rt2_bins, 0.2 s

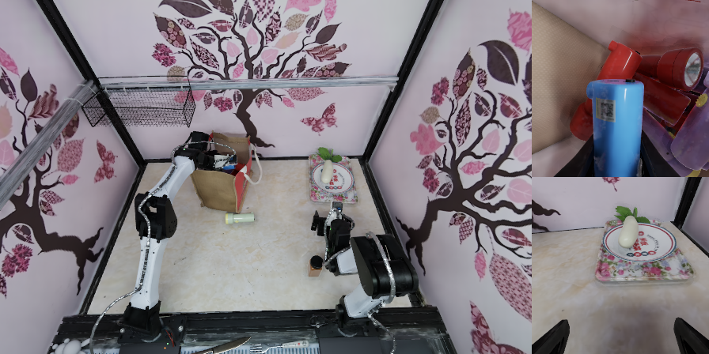R 360 -306 89, 94 -9 -34, -10 -99 -3, 93. L 593 127 132, 49 -38 -78, -86 -8 -50, 35. Camera -128 -59 913, 64 0 -77, -2 -100 -1

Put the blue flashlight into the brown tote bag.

0 128 128 128 128 128 128 0 132 127 115 128 132 128 255
